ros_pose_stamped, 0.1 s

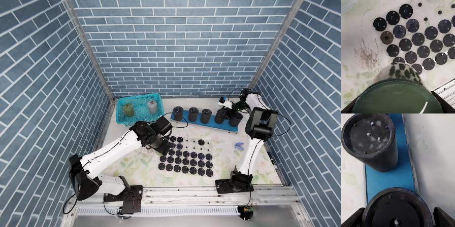R 445 -347 114, 24 56 -80, 91 -42 -2, 84. L 182 92 202, 25 -17 -95, -58 -81 -1, 78. Camera -154 53 883, 63 -3 -78, -6 -100 -1
right_pose: {position: {x: 0.4449, y: -0.3474, z: 0.1141}, orientation: {x: -0.800, y: -0.508, z: -0.266, w: 0.178}}
right_gripper: {position: 0.0838}
left_pose: {position: {x: 0.1823, y: 0.0916, z: 0.2016}, orientation: {x: 0.941, y: -0.302, z: 0.149, w: 0.044}}
left_gripper: {position: 0.0777}

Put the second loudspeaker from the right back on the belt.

right_pose: {position: {x: 0.4398, y: -0.3456, z: 0.1539}, orientation: {x: -0.790, y: -0.519, z: -0.292, w: 0.146}}
right_gripper: {position: 0.0839}
left_pose: {position: {x: 0.1824, y: 0.0915, z: 0.2016}, orientation: {x: 0.941, y: -0.301, z: 0.149, w: 0.043}}
left_gripper: {position: 0.0663}
